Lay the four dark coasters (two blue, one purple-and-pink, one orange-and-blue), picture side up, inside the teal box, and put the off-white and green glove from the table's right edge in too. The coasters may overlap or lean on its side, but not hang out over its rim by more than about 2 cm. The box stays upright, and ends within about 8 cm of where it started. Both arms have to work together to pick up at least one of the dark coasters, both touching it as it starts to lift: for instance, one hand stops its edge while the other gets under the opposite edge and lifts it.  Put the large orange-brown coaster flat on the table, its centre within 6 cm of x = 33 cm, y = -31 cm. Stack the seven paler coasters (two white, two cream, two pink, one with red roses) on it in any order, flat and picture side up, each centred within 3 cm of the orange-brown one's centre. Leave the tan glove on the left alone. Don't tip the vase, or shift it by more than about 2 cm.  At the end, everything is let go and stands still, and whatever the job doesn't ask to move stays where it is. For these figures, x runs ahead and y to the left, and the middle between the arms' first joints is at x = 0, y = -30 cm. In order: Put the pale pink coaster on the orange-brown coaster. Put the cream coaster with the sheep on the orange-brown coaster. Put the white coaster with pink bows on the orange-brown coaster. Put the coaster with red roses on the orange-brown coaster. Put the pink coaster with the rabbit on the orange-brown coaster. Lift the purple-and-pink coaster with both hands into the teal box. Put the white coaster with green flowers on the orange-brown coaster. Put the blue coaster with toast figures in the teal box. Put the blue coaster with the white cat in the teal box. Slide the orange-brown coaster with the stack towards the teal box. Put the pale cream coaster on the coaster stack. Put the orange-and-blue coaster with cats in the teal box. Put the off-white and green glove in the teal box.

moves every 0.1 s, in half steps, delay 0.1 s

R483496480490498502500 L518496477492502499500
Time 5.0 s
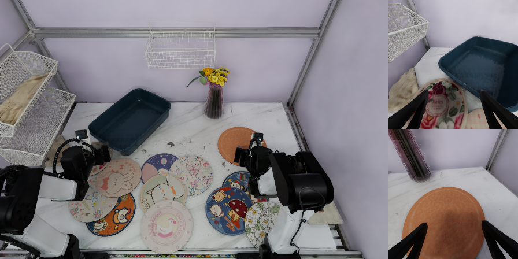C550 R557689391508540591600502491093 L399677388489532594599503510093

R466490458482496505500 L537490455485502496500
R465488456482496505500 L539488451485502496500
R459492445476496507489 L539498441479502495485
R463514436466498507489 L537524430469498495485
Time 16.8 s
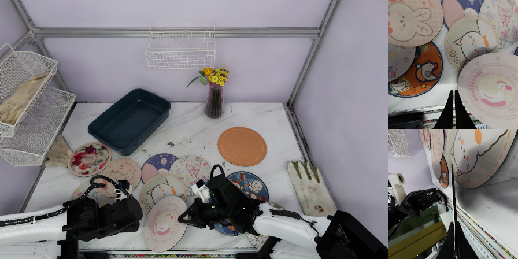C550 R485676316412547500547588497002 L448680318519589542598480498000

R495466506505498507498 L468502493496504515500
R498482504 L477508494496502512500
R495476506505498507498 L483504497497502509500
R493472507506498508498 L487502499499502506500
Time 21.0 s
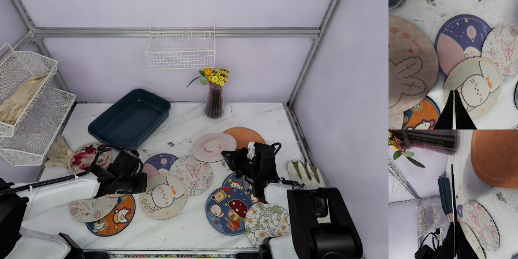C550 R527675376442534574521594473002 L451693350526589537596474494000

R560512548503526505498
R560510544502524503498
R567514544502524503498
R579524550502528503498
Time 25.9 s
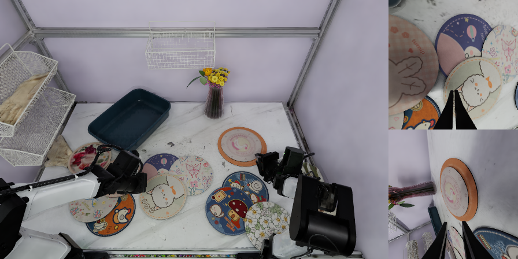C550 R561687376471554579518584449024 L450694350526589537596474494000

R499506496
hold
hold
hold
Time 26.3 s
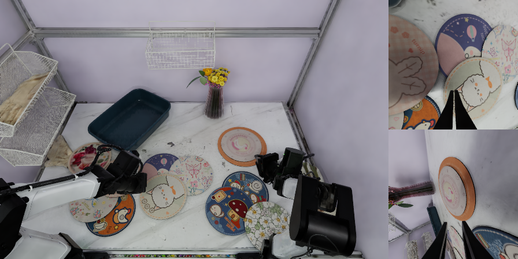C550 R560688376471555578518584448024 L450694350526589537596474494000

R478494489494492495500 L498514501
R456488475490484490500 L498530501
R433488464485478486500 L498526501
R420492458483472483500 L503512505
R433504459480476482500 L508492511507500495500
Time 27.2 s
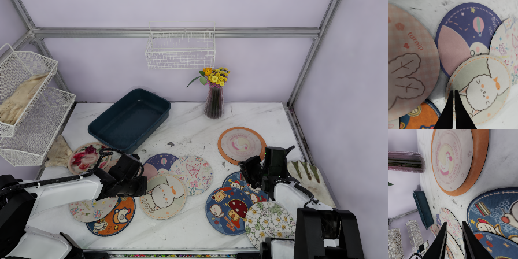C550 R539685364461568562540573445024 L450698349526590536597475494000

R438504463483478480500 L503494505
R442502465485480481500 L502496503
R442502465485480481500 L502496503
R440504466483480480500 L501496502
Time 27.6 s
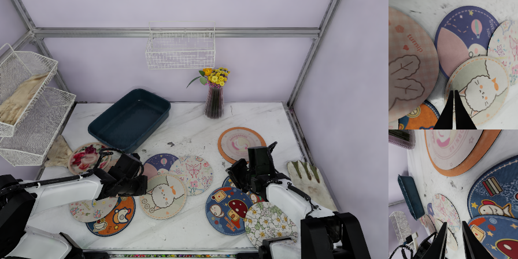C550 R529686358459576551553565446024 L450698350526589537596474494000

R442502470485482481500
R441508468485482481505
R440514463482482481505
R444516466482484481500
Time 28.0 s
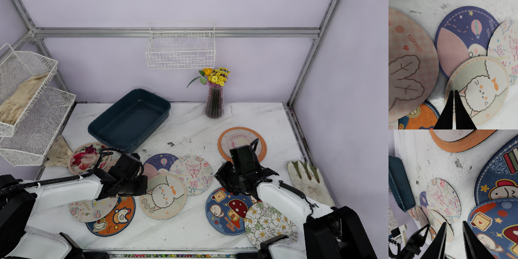C550 R517687352459582540566557451028 L450698350526589537596474494000

R443516467482484481500
R440516466483484480500
R446516467485484481500
R442520465483482480500
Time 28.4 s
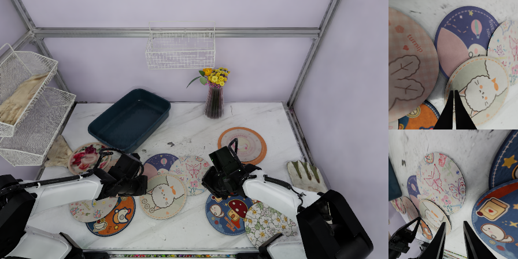C550 R506689346461588528576548456028 L450698350526589537596474494000

R442524465483482480500
R446524467485484481500
R448528468485484481500
R455532470486484480500
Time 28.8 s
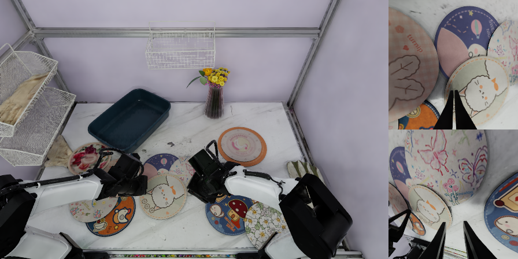C550 R496692340466592517584539462028 L450698350526589537596474494000

R455532473487484482500
R467528477489488484500
R487526485494494487500 L500506500
R503528491496498491500 L497512500
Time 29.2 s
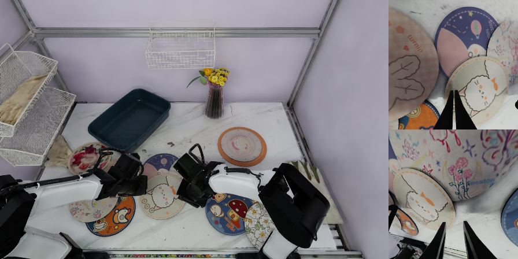C550 R490696337470595510589532467028 L450697350526589537596474494000

R508524494497500492500 L497512500
R508526494498502494500 L499516498
R508528494498502494500 L495524496
R507530495498502494500 L495528496
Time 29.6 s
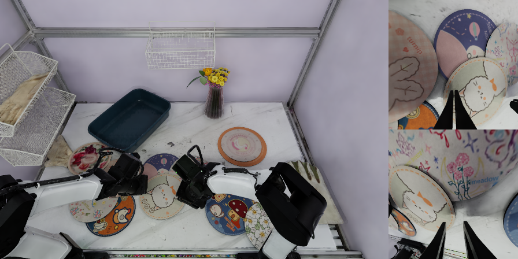C550 R490698336470595510589531467028 L451697351527588538596473493000

R505530497498500494500 L493536493
R503530498498500494500 L491540491
R505530497498500494500 L491540491
R505524497498502494500 L491536491
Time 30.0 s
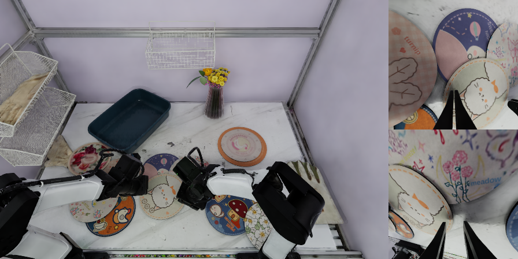C550 R490700336470595510589531467028 L451699351527588538596473494000

R505520497498502494500 L493534493
R505516497498502494500 L493530493
R505516497497500492500 L491526491
R507518495497500492500 L490524490
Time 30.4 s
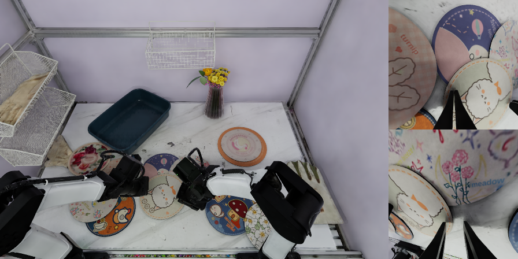C550 R490700336470595510589532467028 L451700351528588539596473493000

R507516495497500492500 L490526490
R505512497498502494500 L489526488
R505510497 L489524488
R505508497 L489524488495500503500
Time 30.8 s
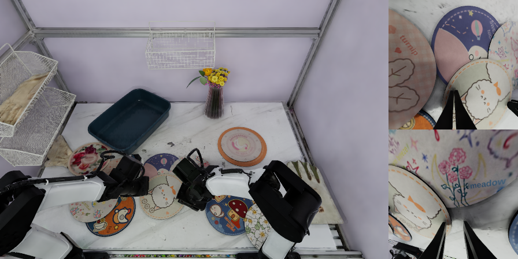C550 R490701336471595510589530467028 L452700352528587539596472493000

R505508497 L489524488493500505500
R505508497 L488524486493500505500
R505508497 L488524486493500505500
R505508497 L488524486493500505500
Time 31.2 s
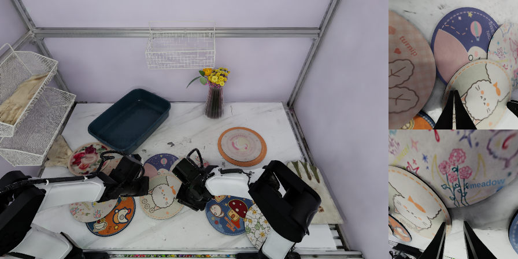C550 R490701336472595510589530467028 L452700352529587540596472493000

R505508497 L488524486492500506500
R505508497 L487524485492500506500
R505508497 L487524485492500506500
R505508497 L487524485492500506500
R502500499 L489520484492500506500
R500492500 L489516484492500506500
R494492502 L489516484492500506500
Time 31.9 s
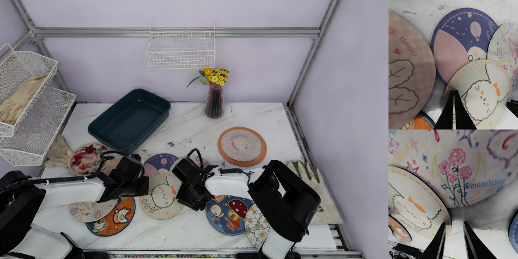C550 R490701336472596510590529467028 L452700352529587540596472493000

R486492505 L487518482492500506500
R481492508 L487518482492500506500
R477492509 L489518484492500506500
R477492509 L489518484492500506500
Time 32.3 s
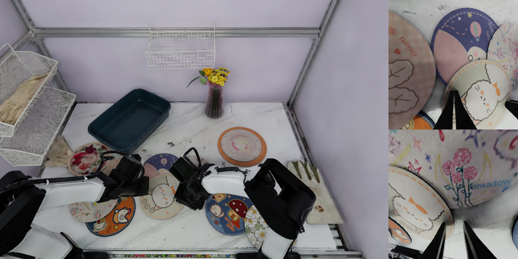C550 R488702337474596509590527466028 L452700352529587540596472493000

R474492508 L489518484492500506500
R474492508 L489516484492500506500
R472492509 L489516484492500506500
R469490512502498506500 L489516484492500506500
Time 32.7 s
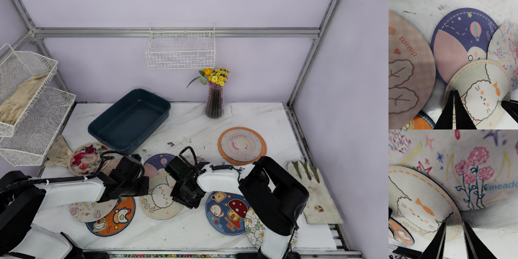C550 R486702338475596509590526466028 L452700352529587540596472493000

R461486515505498514500 L490514485493500505500
R455478516510496525500 L490514485493500505500
R450472520514496537500 L490514485493500505500
R452462519518496546500 L491512487493500505500
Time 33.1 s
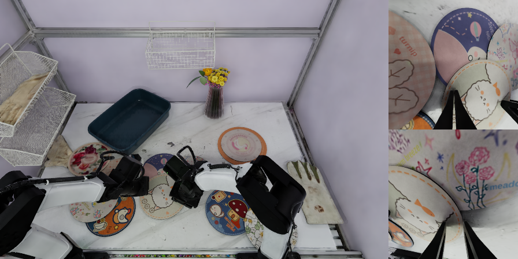C550 R486702338476597509590526466029 L452701352529587540596472493000

R453454520520496557500 L494510487495500503500
R452442519522496563500 L496508488
R450430520523496564500 L498504490496502501500
R449420518524494566500 L500502490
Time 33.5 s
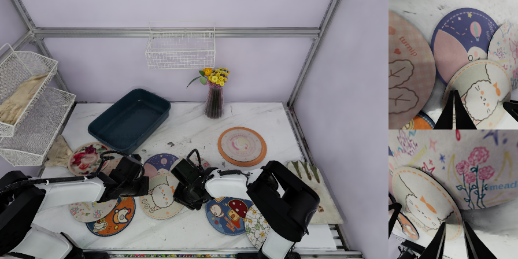C550 R486701338460590515585543468029 L452701352529587540596472493000

R450410520525494568500 L501500492
R448398524526494569500 L503498491
R447392525529494570500 L504496492496502498500
R445384529531494573500 L504496492
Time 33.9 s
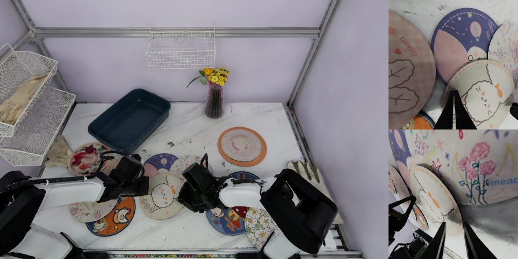C550 R486698337444580520574559469029 L452700352529587540596472493000

R442376533535494575500 L504494492
R441384531534494569500 L504494492
R443392530532494563500 L504492492
R442402528527494552493 L506492491
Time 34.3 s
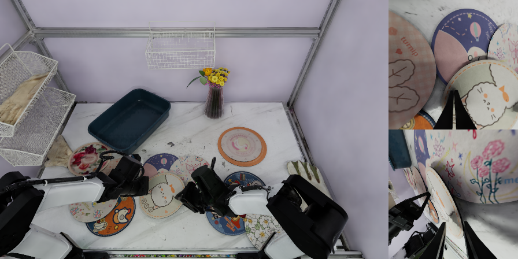C550 R483693338430566526560575473029 L451700352529587540596472493000

R443414527524494542493 L506492491
R454430522520494532484 L507494493
R465442520517494527488 L507496493
R473448514514494524483 L507496493
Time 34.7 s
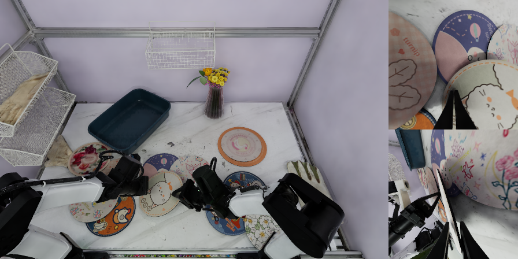C550 R479691340424559529554581476012 L451699352528587541596472493000

R480458509512494521487 L507496493
R490472502508496514492 L504482499499502498500
R506502491 L499468506499500498500
R511502485494496499500 L479448512
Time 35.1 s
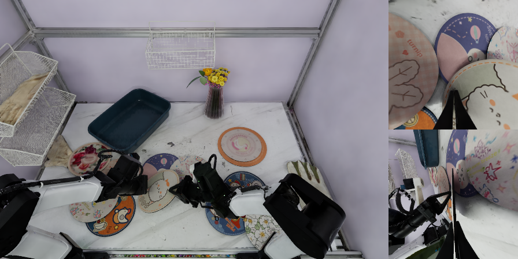C550 R476684342419550530546587482002 L450698352527587540596473494000

R516498481491496497500 L465430520
R518496480489496495498 L471418535510502493500
R515450487498498504498 L478386552519506489500
R511404495505498514498 L479366554519508489500
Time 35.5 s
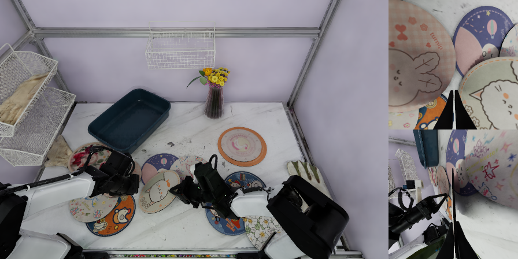C550 R478684341420551530548586481002 L441695350523592533597476498000

R506410498508498514498 L489384547520506491500
R496422505510496518498 L505412538520508491500
R493450505506494513498 L513448522517508493500
R494464502505494511498 L514456524516506491500
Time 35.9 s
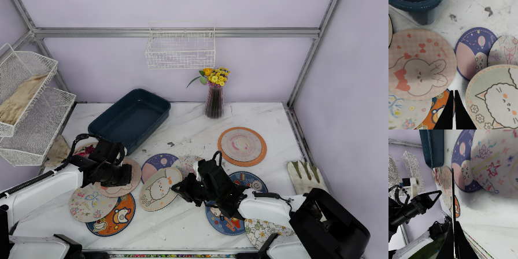C550 R480677340419550531546587480002 L438686352524591533597475497000

R491460504508496511498 L516452533520504491500
R489456505509496513498 L516450537522502490500
R490456507509496513498 L516452537522500490500
R490460507508496511498 L514458534519500492500
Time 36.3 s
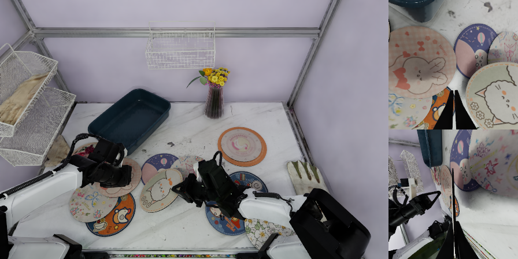C550 R479676340418549530545587480002 L439684353526590535596474495000

R492470506509498509498 L510474525513500494500
R495484503505498504498 L505488514506500498500
R498496501 L501498504
hold
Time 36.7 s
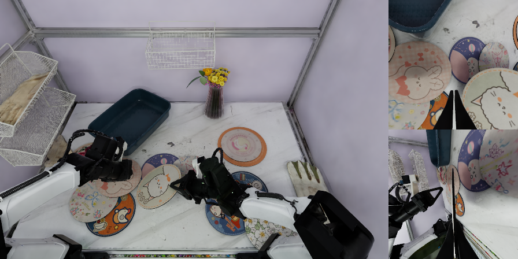C550 R478672340416545530542589483002 L440680356529587540596471493000

hold
hold
R526496516503510500498 L512496496493492497500
R550490533503520500498 L525492494489486495500
R553492534503520500498 L526494492487484495500
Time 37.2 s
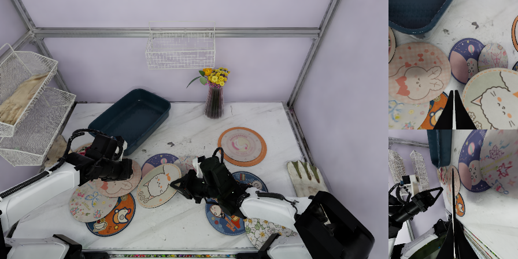C550 R481669343416543534539591484002 L442678357530586541595470495000

R563508531499522498498 L529506485482480495514
R571528528494524495498 L527514479478476496507
R583534535494530495498 L531516478475472496500
R562528523494522495498 L522514482479476498500
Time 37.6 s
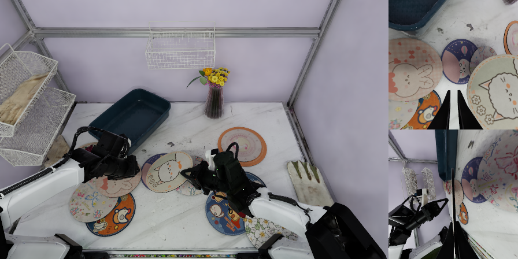C550 R491666351421539547535592482002 L448677356531587538594465503005

R560528524495522496498 L523514484479474498505
R567530529495524496498 L523518481477474499506
R582532538493530497498 L532518480476472497500
R563526527496522498498 L522518482480476499500
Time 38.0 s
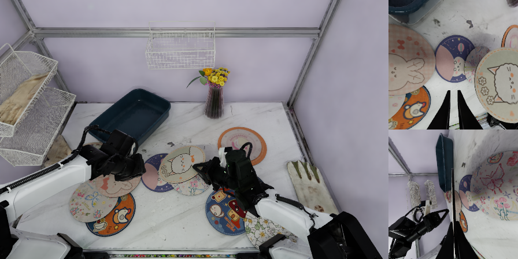C550 R502668357428540557532592477002 L454676355531589534591462515011

R557522526498522501498 L520520483480474499505
R561522528498522501498 L522522482478472500505
R574526536498528501498 L531524481477472499500
R559524529498522501498 L522522482480476499500
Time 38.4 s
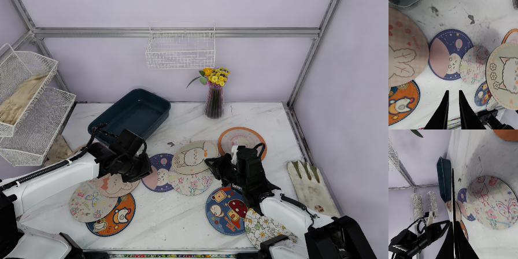C550 R512668364437538567528593474002 L460677354531590531588460527015

R554528528497520502498 L519524482480476499505
R559532532497522502498 L522524482478474500505
R573534539495528503498 L531526481477472499500
R555532527495522503498 L523524481480478499500
